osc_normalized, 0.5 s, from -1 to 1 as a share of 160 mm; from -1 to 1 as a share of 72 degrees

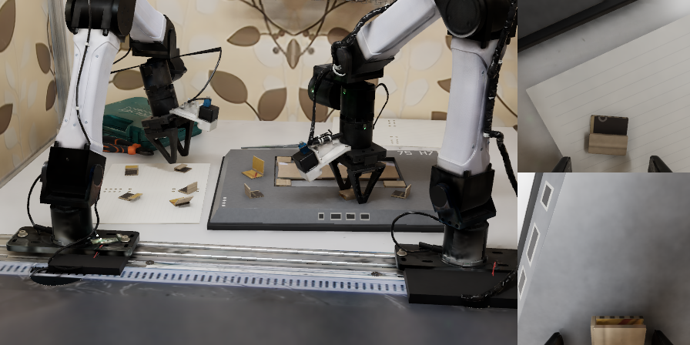R 186 -142 47, 0 -1 -100, 87 50 0, 52. L 372 215 37, -9 -23 -97, -95 30 2, 48. Camera -973 -93 534, 93 10 -37, 10 -99 0

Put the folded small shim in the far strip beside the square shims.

[-0.003, -0.004, 0.013, 0.000, 0.000, 0.004, -0.12, 0.005, 0.007, -0.076, 0.000, 0.003, 0.006, -0.01]
